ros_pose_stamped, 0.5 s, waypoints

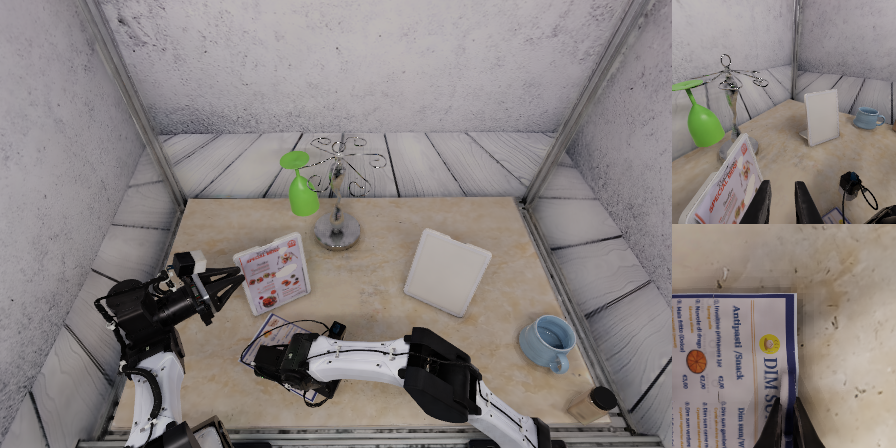R 179 95 15, 32 -18 -93, -47 -88 0, 8. L 270 263 290, 56 -83 0, -83 -56 2, 16. Camera -131 73 903, 66 -1 -75, -1 -100 0
right_pose: {position: {x: 0.1789, y: 0.0946, z: 0.0149}, orientation: {x: 0.953, y: -0.239, z: 0.181, w: 0.047}}
right_gripper: {position: 0.0082}
left_pose: {position: {x: 0.2703, y: 0.2633, z: 0.2902}, orientation: {x: 0.629, y: -0.324, z: 0.622, w: 0.336}}
left_gripper: {position: 0.0157}

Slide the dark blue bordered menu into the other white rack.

right_pose: {position: {x: 0.1874, y: 0.0918, z: 0.0573}, orientation: {x: 0.966, y: -0.173, z: 0.164, w: 0.098}}
right_gripper: {position: 0.0000}
left_pose: {position: {x: 0.2701, y: 0.2632, z: 0.2900}, orientation: {x: 0.630, y: -0.321, z: 0.623, w: 0.334}}
left_gripper: {position: 0.0153}
